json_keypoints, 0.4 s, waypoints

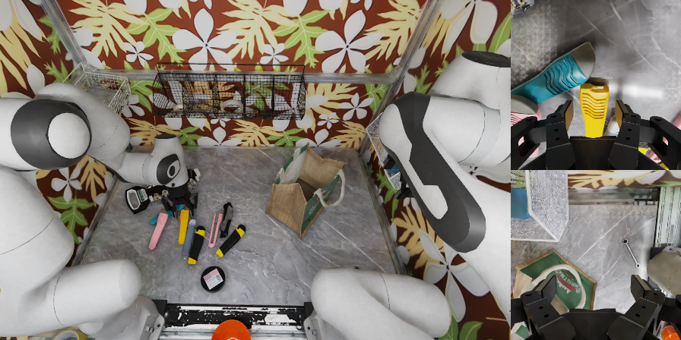R 270 -411 381, 4 -2 -100, -100 0 -4, 85. L 363 222 24, -34 -4 -94, 13 -99 0, 49. Camera -114 -61 887, 63 0 -77, 2 -100 1
{"right": {"points": [264.7, -409.5, 500.6, 322.3, -411.2, 383.0, 217.5, -411.5, 378.5]}, "left": {"points": [404.1, 226.9, 137.0, 367.6, 187.8, 24.2, 358.8, 256.1, 24.4]}}

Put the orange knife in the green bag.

{"right": {"points": [264.8, -409.5, 500.6, 322.4, -411.2, 383.0, 217.5, -411.5, 378.5]}, "left": {"points": [404.7, 227.0, 136.3, 365.7, 207.0, 23.6, 362.0, 235.8, 23.5]}}
